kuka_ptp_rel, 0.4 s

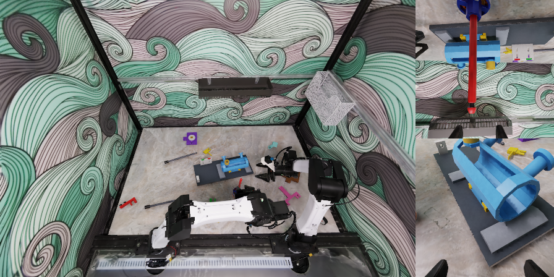R joints -9 112 55 -22 -65 -75, 349 -205 53, 22 88 -41, 96 -26 -5, 69. L joints -83 118 109 -80 -54 91, 183 -73 205, 80 9 -59, -12 99 -1, 31. Camera -114 61 905, 64 1 -77, -1 -100 -2

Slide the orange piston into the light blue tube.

R: PTP_REL {A1 0.00, A2 0.00, A3 0.00, A4 0.09, A5 0.00, A6 0.00}
R: GRIP(70.1)
L: PTP_REL {A1 -0.77, A2 0.96, A3 -2.01, A4 1.01, A5 -2.53, A6 -0.02}
L: GRIP(30.3)
